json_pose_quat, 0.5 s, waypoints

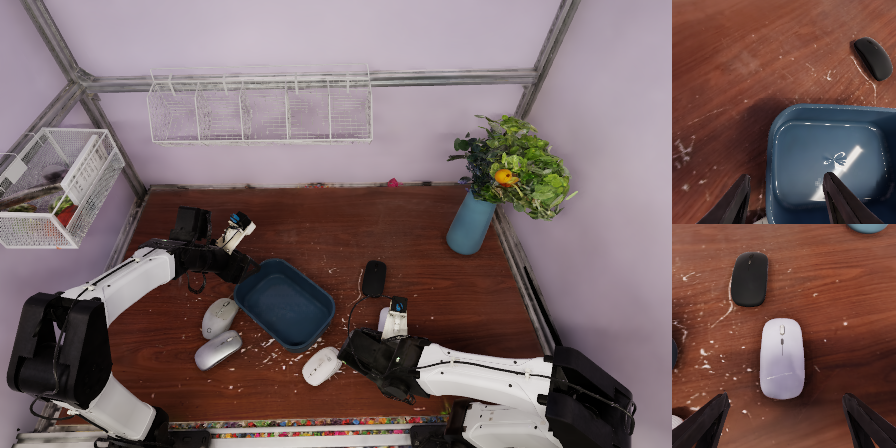R 198 -181 86, 68 -16 -71, -21 -98 2, 88. L 376 156 126, 39 -52 -76, -65 -74 17, 55. Camera -127 -50 886, 63 -1 -77, -2 -100 0
{"right": {"position": [0.198, -0.181, 0.086], "rotation": [0.049, 0.921, -0.093, 0.376], "gripper": 0.088}, "left": {"position": [0.376, 0.156, 0.126], "rotation": [0.196, 0.888, -0.301, 0.288], "gripper": 0.055}}

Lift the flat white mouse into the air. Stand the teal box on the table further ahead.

{"right": {"position": [0.225, -0.183, 0.037], "rotation": [0.045, 0.923, -0.088, 0.371]}, "left": {"position": [0.403, 0.143, 0.061], "rotation": [0.194, 0.889, -0.300, 0.287]}}
